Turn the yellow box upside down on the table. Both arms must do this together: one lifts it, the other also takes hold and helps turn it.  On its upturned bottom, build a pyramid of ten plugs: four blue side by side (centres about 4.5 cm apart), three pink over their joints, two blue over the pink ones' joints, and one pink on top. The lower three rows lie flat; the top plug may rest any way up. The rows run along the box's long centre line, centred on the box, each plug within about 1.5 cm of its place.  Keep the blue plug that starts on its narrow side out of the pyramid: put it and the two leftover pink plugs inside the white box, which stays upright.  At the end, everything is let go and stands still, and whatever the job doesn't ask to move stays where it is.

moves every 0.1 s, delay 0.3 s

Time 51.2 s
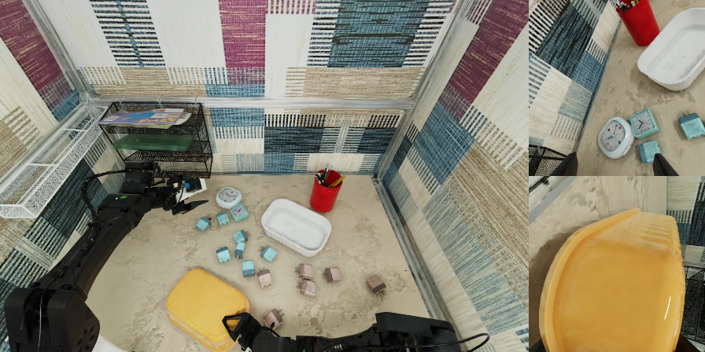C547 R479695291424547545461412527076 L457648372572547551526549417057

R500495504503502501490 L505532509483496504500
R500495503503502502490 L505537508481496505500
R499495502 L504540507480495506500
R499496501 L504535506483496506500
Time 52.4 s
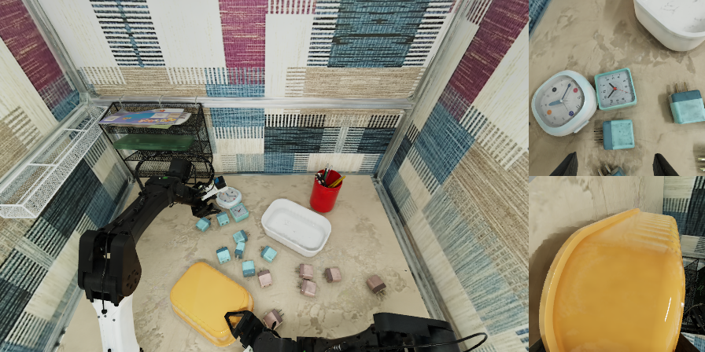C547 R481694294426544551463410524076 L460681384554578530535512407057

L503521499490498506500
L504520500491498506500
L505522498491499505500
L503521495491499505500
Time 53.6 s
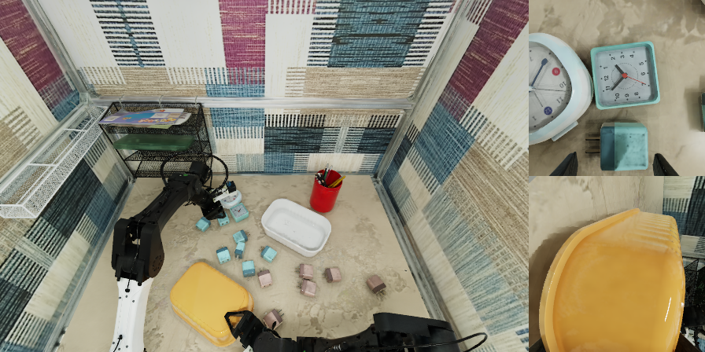C547 R481694294426544551463410524076 L462698389540589520542501409057

L503507493496501501500
L503507493496502501500
L503507493496502501500
L503507493496502501500
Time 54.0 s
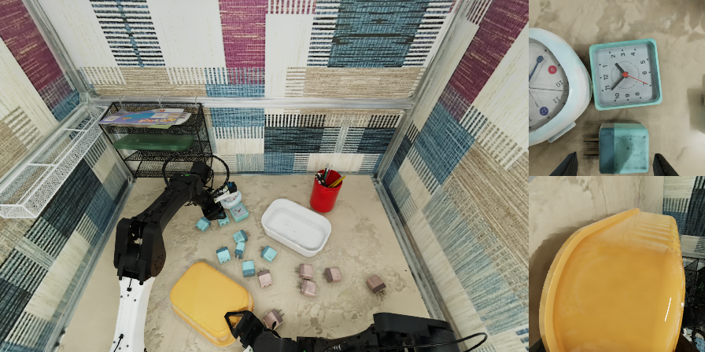C547 R481694294426544551463410524076 L462699389539590519543500410057

L502505495497501500500
L500502497
hold
L500498500
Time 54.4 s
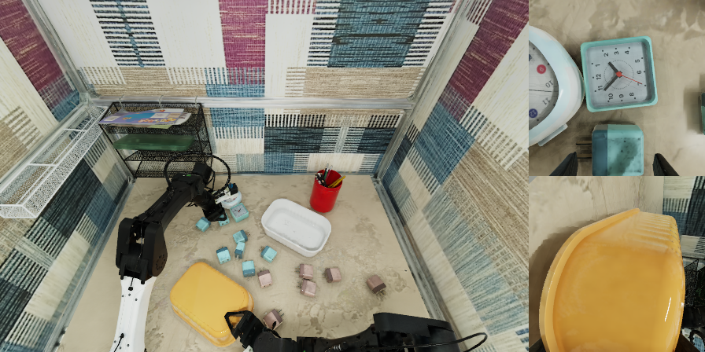C547 R481694294426544551463410524076 L463701387538591516542498409057

L500498501
L500498501
L500498501
L500498501
L500498501
L500498501
L500498501
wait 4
R501503500 L498502500500499500511
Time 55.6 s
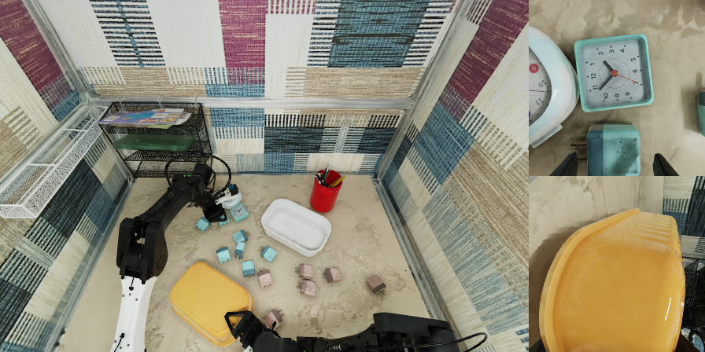C547 R480694294426544551463410524076 L463701387539591515542497409057

R501507500500502500490 L496503500500498500511
R501510500 L496507499500498500506
R501510500501503501490 L497510499
R502505501501503502490 L498509499
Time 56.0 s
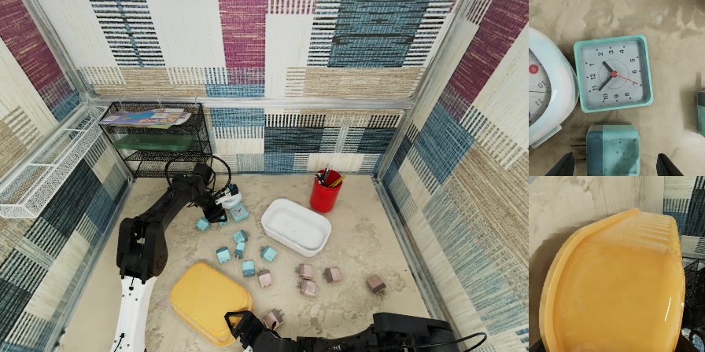C547 R480695293426545551463410524076 L463701387539591515541497409065

R504505502501503501490 L498506501
R505507502 L498508501
R505508502 L498511499
R505508502 L498511499
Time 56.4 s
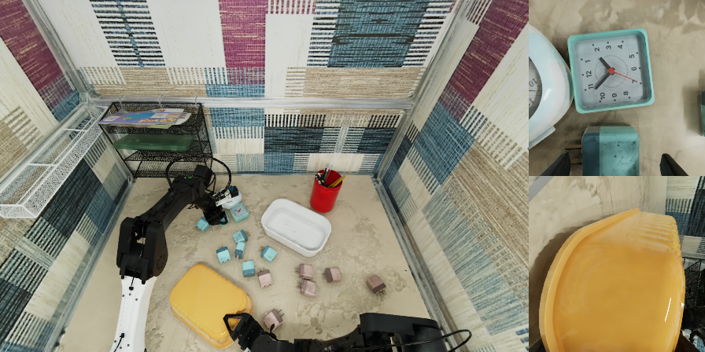C547 R479697293426544551463410525076 L463703387539591515541497409067

R506507501 L498507500
R507507501 L498504501
R507506501 L498504500
R507506501 L497505499
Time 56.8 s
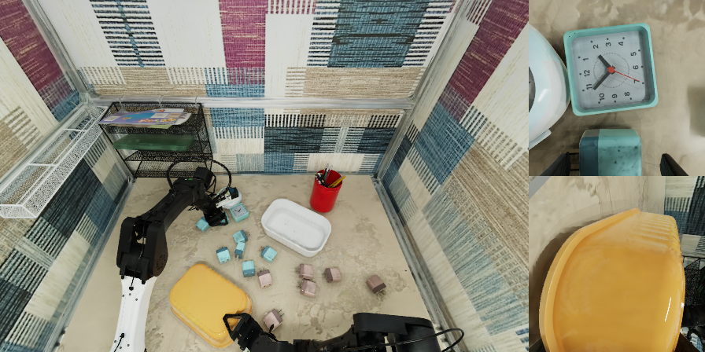C547 R479698293426543552465410525076 L463705387539591515541497409067

R507506501 L497504498
R507506501 L498503498
R506506501 L498501500
R505505501 L498498502
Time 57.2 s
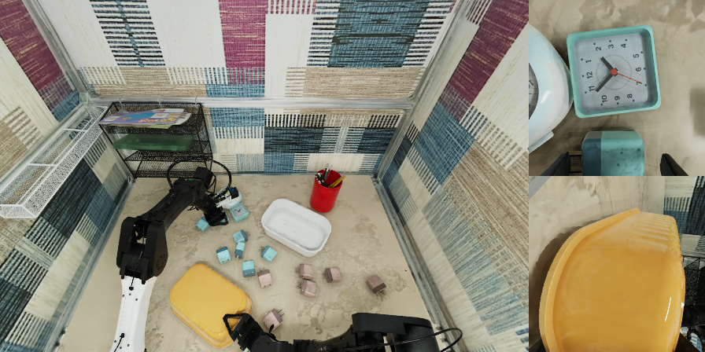C547 R479698293426543552465410525076 L463706387539591515541497409067

R504505501 L498497501
R503505500 L498498501
R503504500 L498498500
R502504500 L499498500
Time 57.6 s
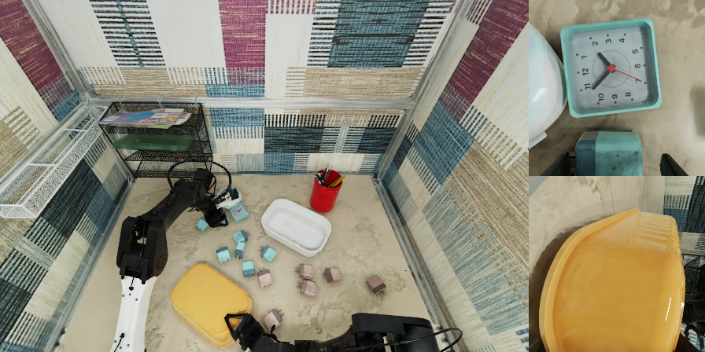C547 R480698293426542553466409525076 L463707386539591515542497409067

R502504500 L499498500
R502504500 L500497500
R502504500 L500497500
R502504500 L500497500
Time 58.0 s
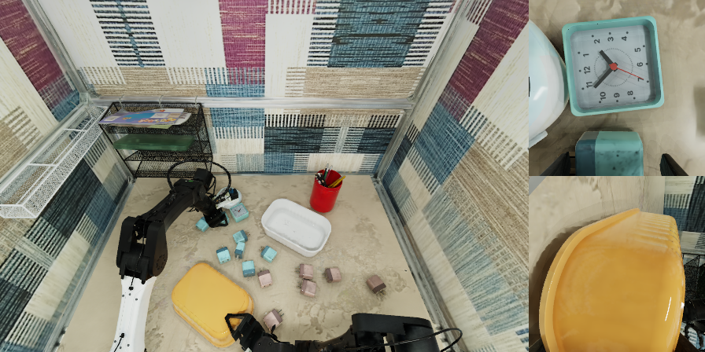C547 R480698294427542553466409524076 L462707387539591515543497410067

R502504500 L500497500
R502504500 L500497500
R502504500 L500497500
R502504500 L500497500
R502504500 L500497500
R502504500 L500497500
R502503500 L500498500
R502504500
R502503500
R502503499
R502503499
R502503500500500499514 L500500500500501500460
R502503500500500498509 L500500500500501500460
R501503500500500499508 L500499500500501500460
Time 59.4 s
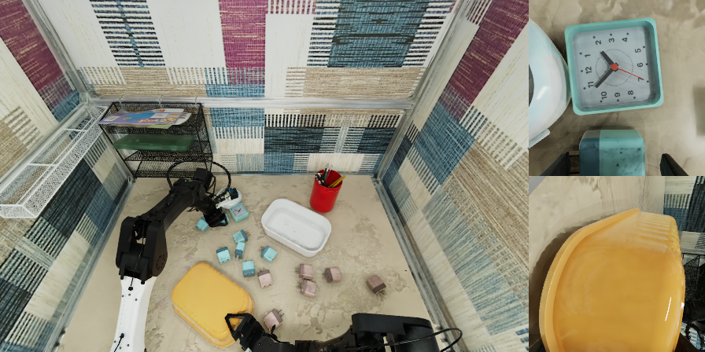C547 R480698294427542553466409524076 L462706387539591515543497410067

R497497500 L500499501501500500460
R497496500 L500499501501500500460
R497496500 L500500501501500500460
R511491495
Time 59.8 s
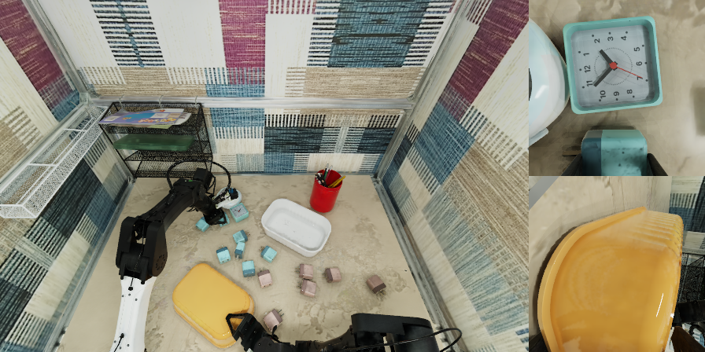C547 R481700293428544553463410525085 L462706386539591515543497410045

R524487490
R527485489
R525473488 L499487496
R521461489500499504500 L498475491
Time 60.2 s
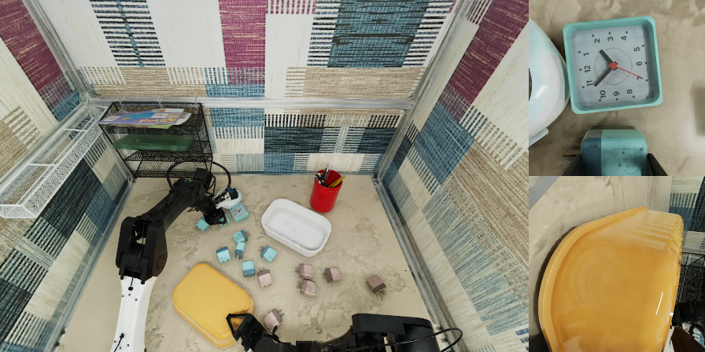C547 R485700292428545553462411525085 L462706386538591515543497410045

R524449491501496501500 L502466485500504500490
R528448494501494494500 L506464479499508501490
R528464502501495487500 L511472469498513502490
R526476509501497483500 L515478462497517502490
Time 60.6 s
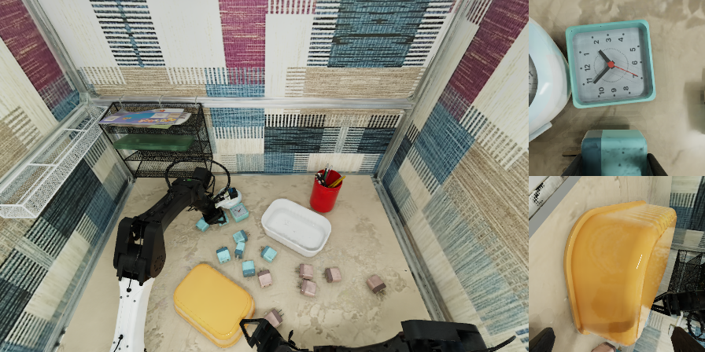C547 R492693289427545552462411524085 L462702385538591516543498410045

R525488514501499483500 L519483459497518502490
R527492520500501484500 L520487455497519501490
R527488524499503487500 L518490453496519501490
R526482529499504490500 L516491452496519501490
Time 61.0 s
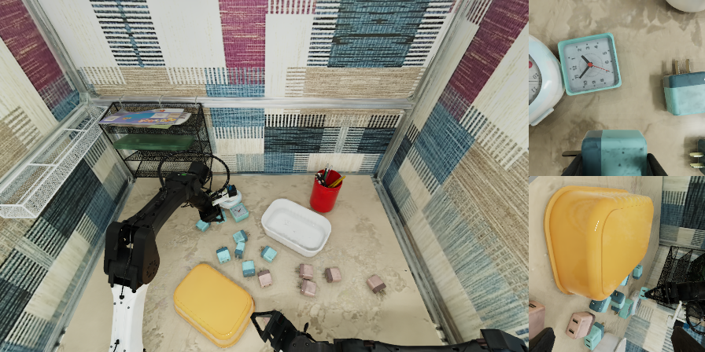C547 R501681290431551552454414523085 L463692379538591514534500406045

R521481531498504491500 L515490452496520500490
R517482532497503491500 L515490450497520499490
R512483531496502492500 L513491450496520499490
R505485531495500492500 L512492449496520499490
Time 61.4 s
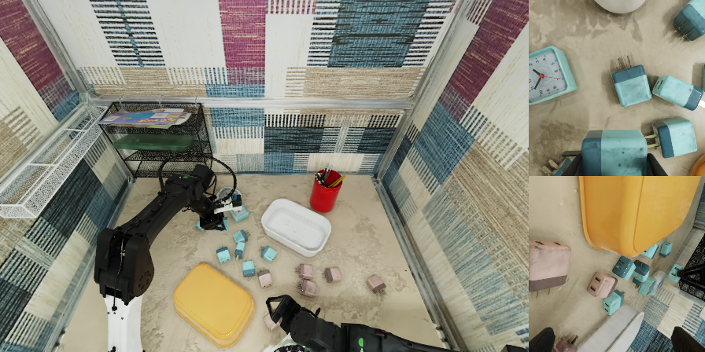C547 R512682300447564556441425531085 L466687367538592507518500402045

R501487531493499492500 L511492449496520498490
R497486531493499493500 L510494448496519498490
R492486531492498494500 L508495447495519498490
R488485530491496495500 L507495447495519498490
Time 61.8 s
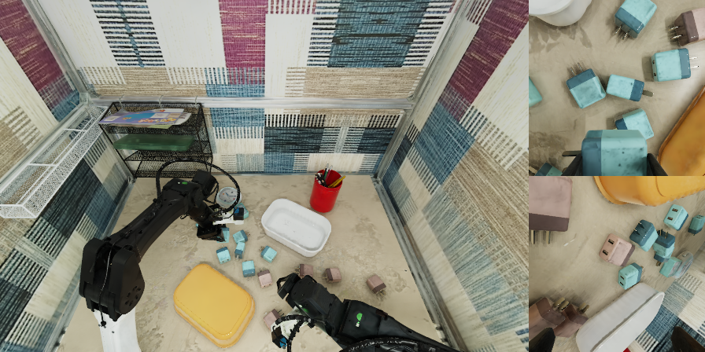C547 R520682311463575555435437543085 L469682353538593501500501400045

R487488530491496495500 L506496448495519498490
R485490529490495495500 L504497446495519498490
R484492528489494495500 L502497446495520498490
R483493527488494496500 L501498446494519498490
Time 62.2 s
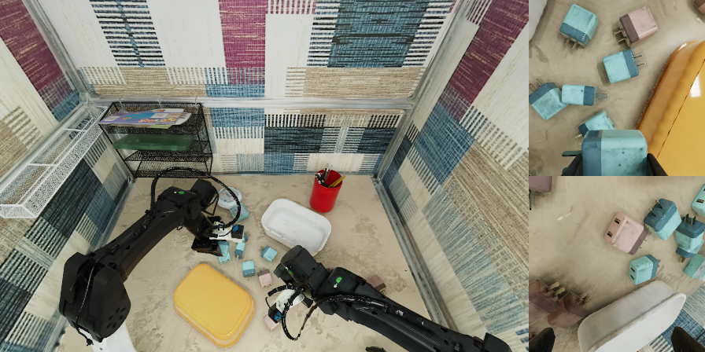C547 R520683323476587544429454554085 L469679337537593493481501402045

R482494526487494497500 L499499446494519498490
R481496525486493497500 L498500445493519498490
R481496524485493497500 L497501445493519498490
R479500525482492496500 L496508453493517498490
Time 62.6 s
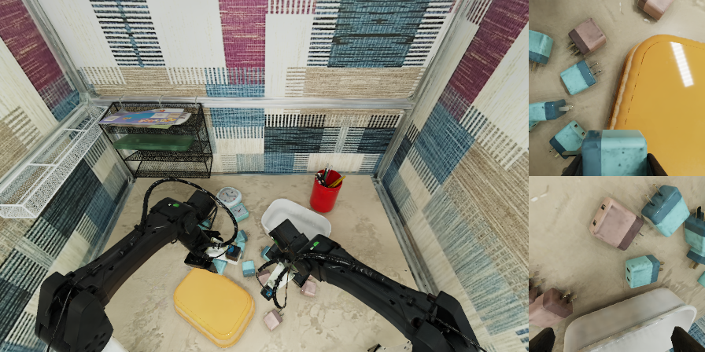C547 R516684332483593532426466558085 L468677325537592489466502406045

R478503526479492496500 L496516460493515498490
R483508519476491496500 L498515473493510499490
R489513510474491496500 L502510483494507499490
R498507497479492497500 L506503491496504498490
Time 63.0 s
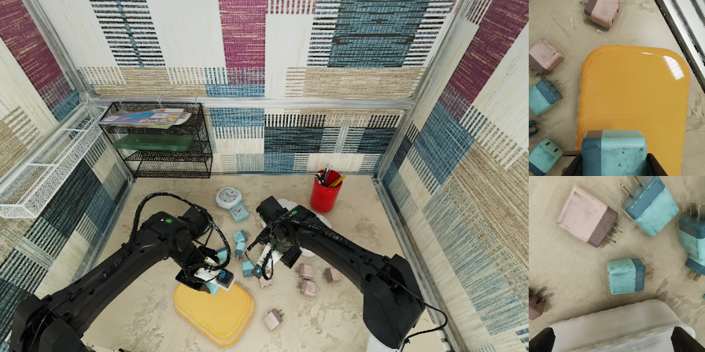C547 R510686343488598517422480560085 L466677312535592482451502413045

R500505492485494499500 L505502492496503498490
R501504490490495501500 L505502492495502498490
R498504496494496503500 L504502491494502498490
R496507502496497503500 L503503492495502499490
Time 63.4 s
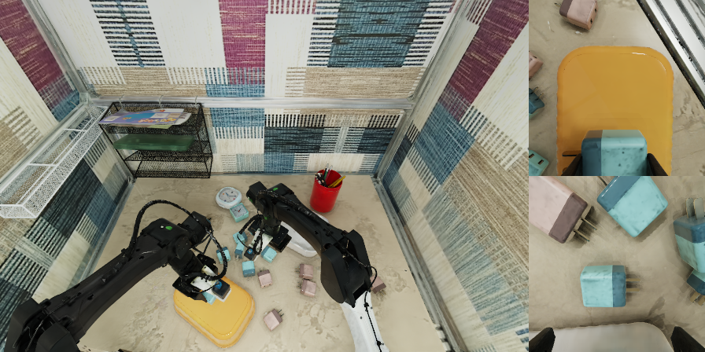C547 R505693351494600496419497558085 L465680308534592479447500415045

R496506505497498503500 L502503493495501500490
R495504506498498504500 L500504495496501501490
R494502505498498504500 L500503497497500501490
R494501505499498504500 L499503499
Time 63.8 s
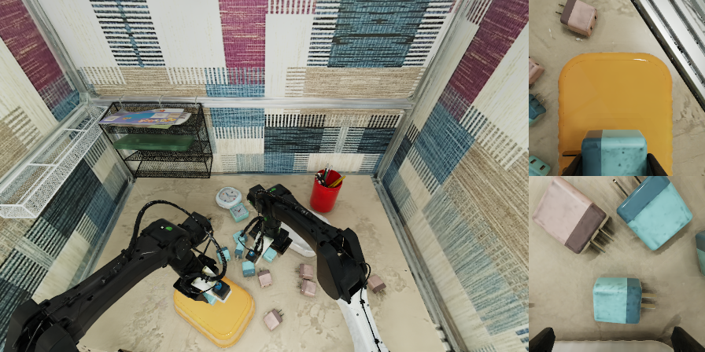C547 R506697350496599489418503557085 L466679307536591477445501416045

R494502506499498504500
R495501505499498504500
R495498505499498505500
R494495504500498505500
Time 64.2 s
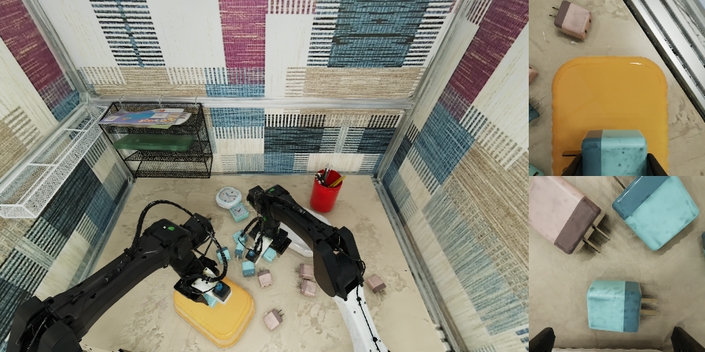C547 R506699350497599487418504557085 L466680306535590475445498417045

R494494504500498505500
R494494504500498505500
R494494504500498505500
R496495502500499504500
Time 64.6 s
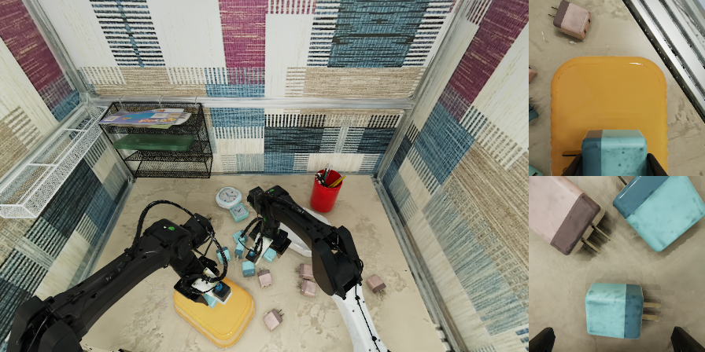C547 R506700350497599486417505556085 L466680306535590475445498417045

R498497500
hold
hold
hold
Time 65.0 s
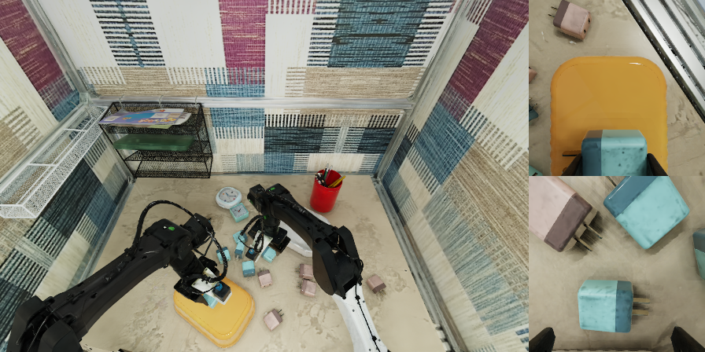C547 R505699352493599487417502555085 L466680306535590475445498417045

hold
hold
R499506499500502500495 L503504501
R498512498500503500495 L506507503
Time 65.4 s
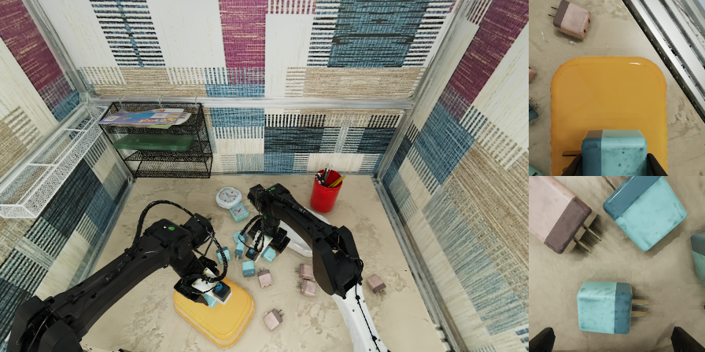C547 R505699351492599486417501555085 L466680306535590475445498417045

R498518498500503499500 L505512503
R498518498500503500500 L505514503
R497513500 L504511503
R497512500 L504509504
R496509501 L504508505
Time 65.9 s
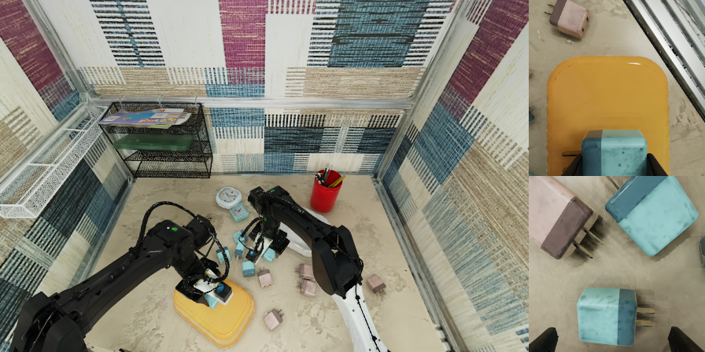C547 R505702351493599485417502556081 L466683306534590473445496417045

R497509500 L504509504
R498510499 L503510503
R498512498 L503509503
R498511498 L503509503
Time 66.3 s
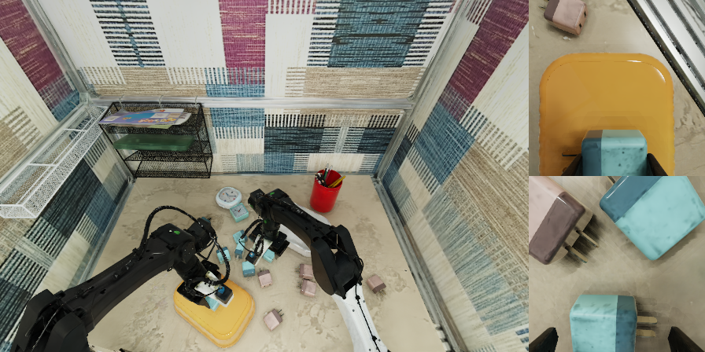C547 R505704351492599486417501556081 L466686306534590473445496417045

R498509499 L504505504
R498508498 L504503504
R499507498 L504501504
R499507497 L503500503
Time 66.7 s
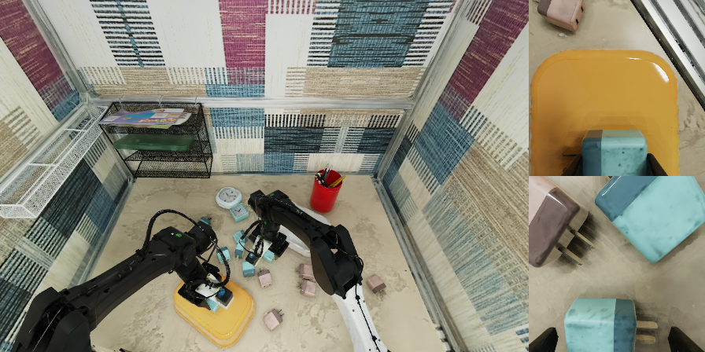C547 R505706351492599486417501556081 L466689306534590473445496417045

R499506498 L502500502
R499504499 L502500502
R500502500 L502500502
hold
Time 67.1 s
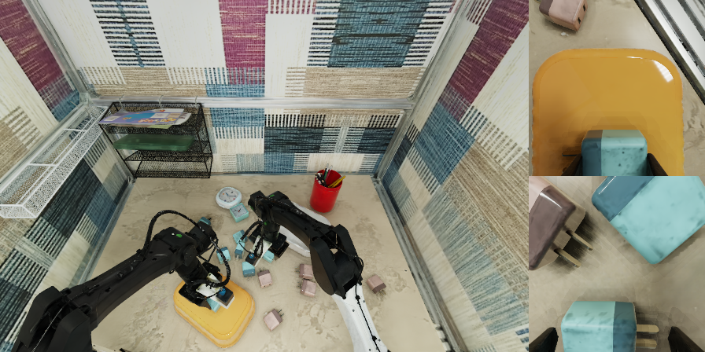C547 R505707351492599486418501557081 L467689306535590474445497417045

hold
hold
hold
R500501499500500499460 L500500500500500500531
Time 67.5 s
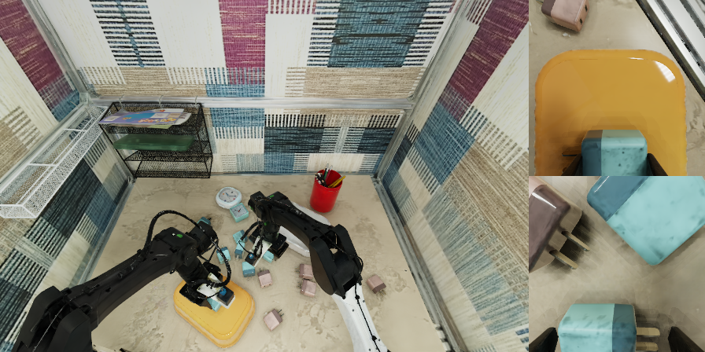C547 R505708351492599487418501558081 L467689307535590475445498417045

R500501499500500499460 L500500500500500500531
R501500499500500499460 L500500500500500500528
R501500500500500500460
R501500500500500500460
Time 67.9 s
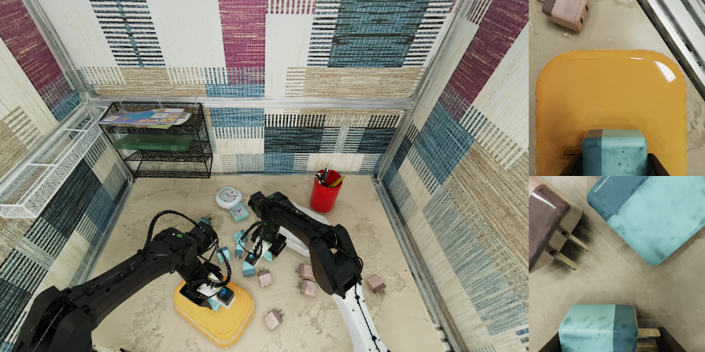C547 R505708351492599486418501558062 L467689307535590475445498417060

R501500499500500500460
hold
L497486495
L495472490
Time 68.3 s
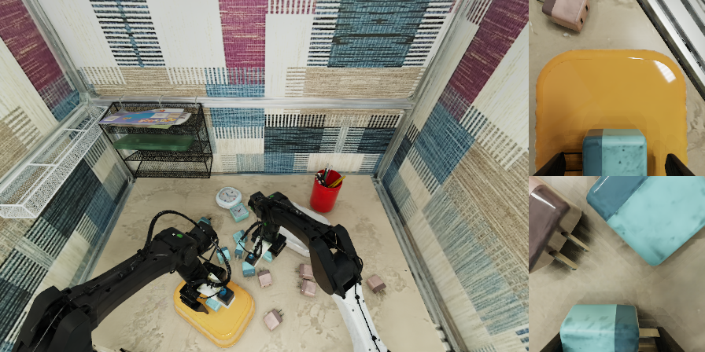C547 R505708351492599486419501558061 L467689307535590475445498417075

L495471490
L494460497501498500500
L493456502500496500500
L493462503500496500500
R503489496 L491474514499489500500
R506478491500501499490 L487485525497481501500
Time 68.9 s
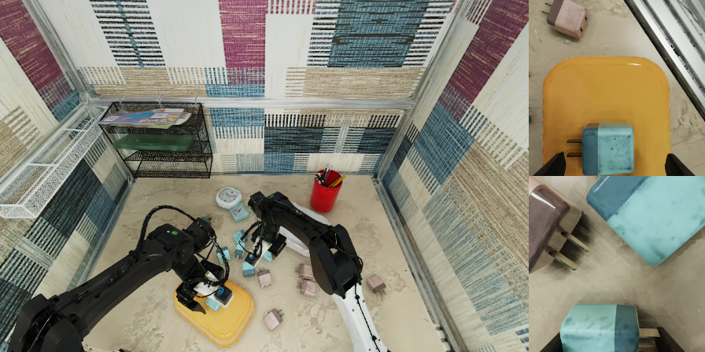C547 R505708351492599486419501558061 L467682306535590475445498417075

R506478491 L490490523498483501500
R505474493501508498490 L491492527498481500500
R502469498503515498490 L490492529498479499500
R498464496504521498490 L486491538499474498500
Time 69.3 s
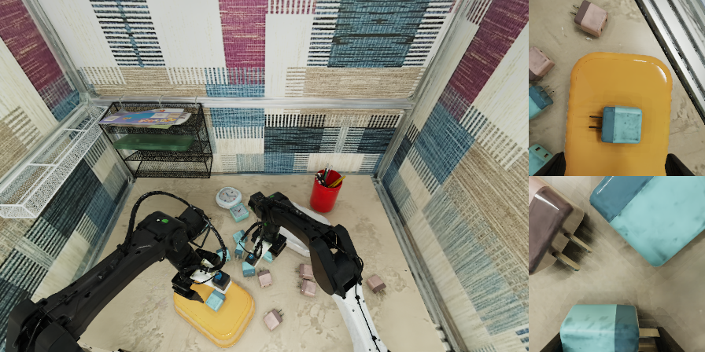C547 R505708350493599485419502558061 L465674311537590479454498411075

R495460492505523498490 L485490542500472498500
R489455482506525498490 L484491542500472497500
R486454474506525498490 L483490542500472497500
R484454467505526498490 L479491542501472497500
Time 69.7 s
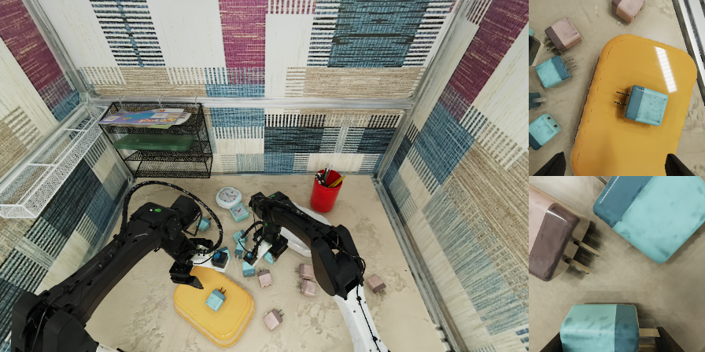C547 R506706349494599485428506569061 L461673320540590485474496403075

R483456466505527498490 L477491540501472497500
R490466478505521499490 L484492529501480497500
R491468478505522499490 L482493529501480497500
R491469476505524499490 L478493531501478497500
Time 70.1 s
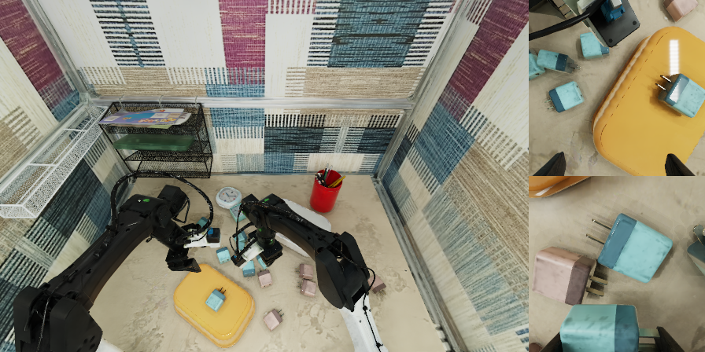C547 R501697341495599489445506583061 L455672331543590495502494400075

R487467471505526500490 L471494536500474498500
R482464467506527501490 L468494538500472498500
R481465467506528502490 L467496537500472500500
R482468469506529503490 L465499535499472502500
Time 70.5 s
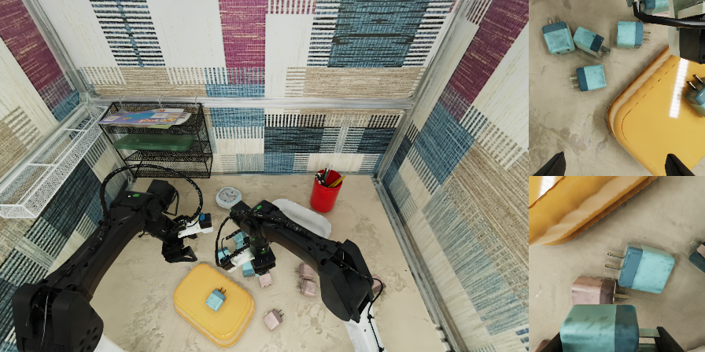C547 R497692332496600492464506593061 L449672338544590503524492403075

R483472470506529503490 L470508538497476505500
R482474471506529504490 L475516541496479508500
R486477481505522504490 L483515533497485508500
R486478484505521505490 L499517522497491511500
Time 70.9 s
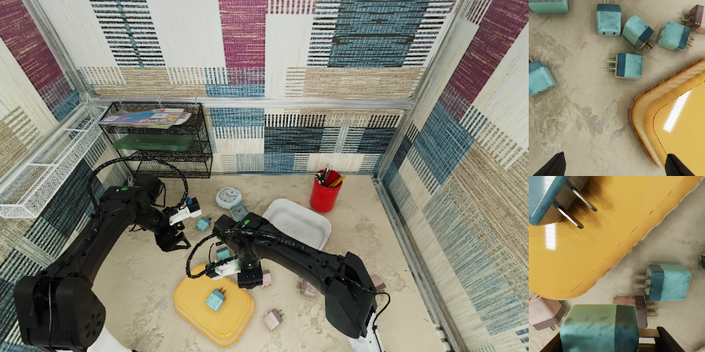C547 R490686321496600496486504599061 L440673347542590511549488413075

R486478486505520506490 L513516514497497513500
R484478484506520506490 L523518513497501514500
R482478485506519507490 L528521507497504515500
R483478488506519508490 L526522501497505515500
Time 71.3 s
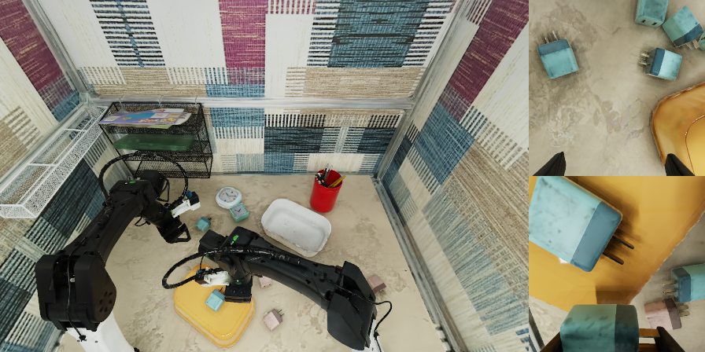C547 R485685312497600498510502600061 L439680355532594508561487422075

R484478493506519509490 L526519498498506516500
R486479497506520509490 L526518497500508515500
R487479499506518510490 L524516497500508515500
R489480500506517509490 L518514498501507513500
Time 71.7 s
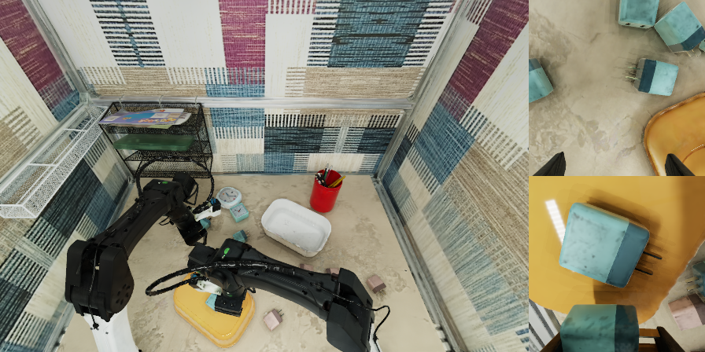C547 R482685305497600499524502597061 L450687354521598501556488418075

R491480501506514509490 L513512500501506512500
R493481502506512509490 L507510502502504509500
R494482502506510509490 L504509504502502507500
R494482502506509509490 L502508505502501506500
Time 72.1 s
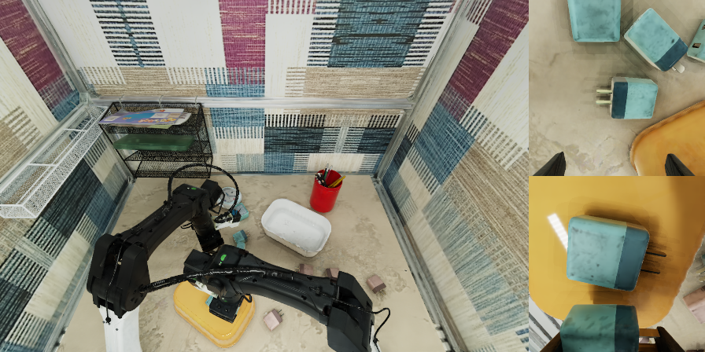C547 R481685303497600501539501592061 L460693351509600496547492412075

R493481503506508509490 L502508505502501505500
R492481503506507509490 L502508505503501504500
R492481503506506509490 L503506505503502504500
R493481503506505509490 L502507505503501504500
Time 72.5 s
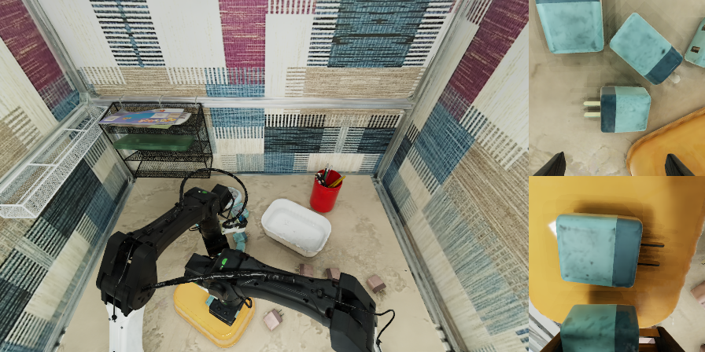C547 R481686302497600502548500587061 L462696349503600495544494410075

R493481503506505509490 L502509503502501504500
R492480504506504508490 L500508503501501503500
R491480505506502508490 L498506503501500503500
R491479505506501508490 L496504503501500503500
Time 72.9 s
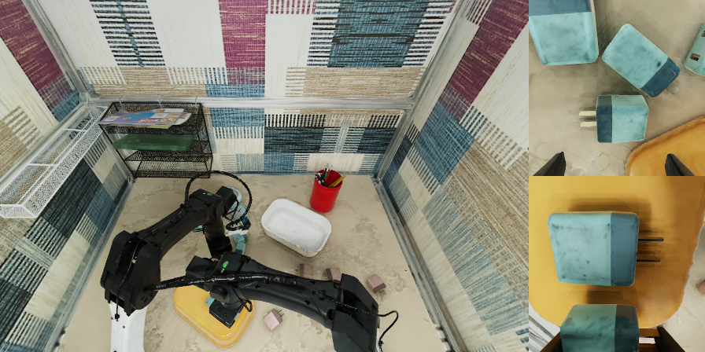C547 R482687301496600502554500584061 L464698349501600496542496409075

R491480505506500508490 L496504503
R492480505506500508490 L496503503
R493481505505500507490 L496503503
R495487504503500505490 L497503503
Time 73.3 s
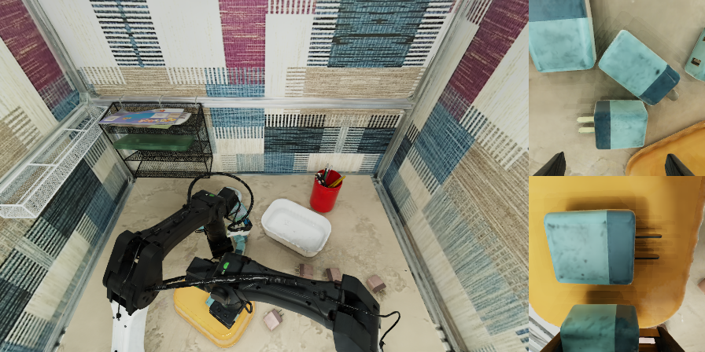C547 R482687301496600503556500583061 L465699349500600496542496409075

R497495503 L498503502
R497499502 L499502501
R498500501
R498500501
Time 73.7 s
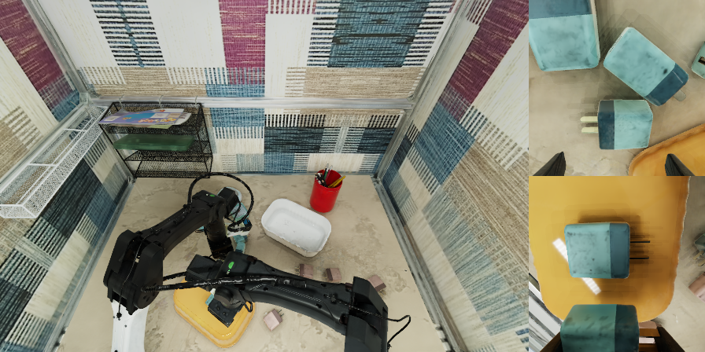C547 R480682302490599507556500583061 L464699350499600497542498409075

hold
hold
hold
hold
hold
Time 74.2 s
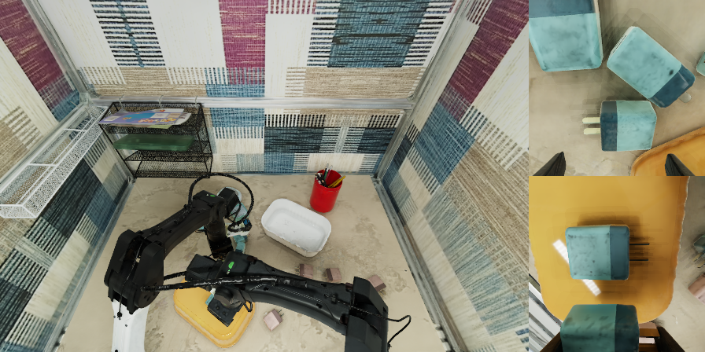C547 R480682302489599508556500583061 L464700350498600497542499409075

R500502500
R500502500
R500502500
R500502500
R500502500
R500502500
R501502500
R501503499
R501503499
R501502499
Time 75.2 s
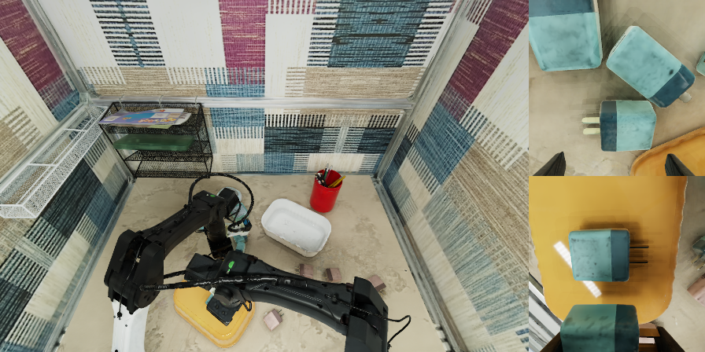C547 R480681302488599508556500583061 L464700350498600497542498409075

R501502500
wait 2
R499504500 L502503500500500500510
R497508501 L504506501500499499510
R497513501 L504512501500499499506
R497516501 L503515501
R499514501 L502514501
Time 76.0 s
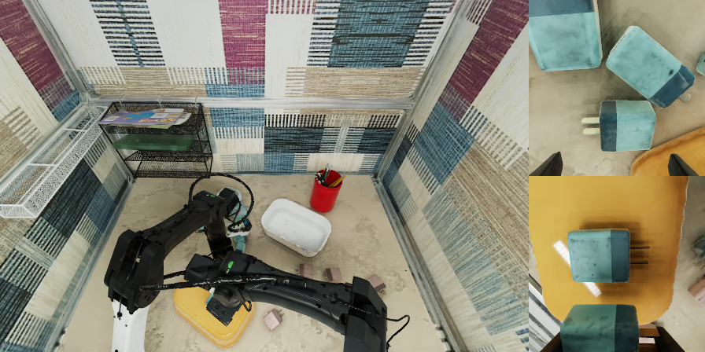C547 R479682302489599508556500583061 L464700350498600497542498409082

R501514500 L503514502
R500513500 L503512503
R501513500 L503513502
R501512500 L502513501
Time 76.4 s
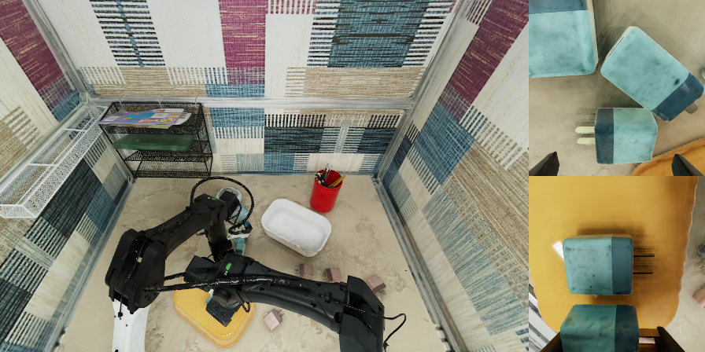C547 R479685303489599508556500583061 L464703350498600497542498409085

R501513500 L502513501
R501513500 L502513501
R501510500 L503510502
R501508500 L502507502
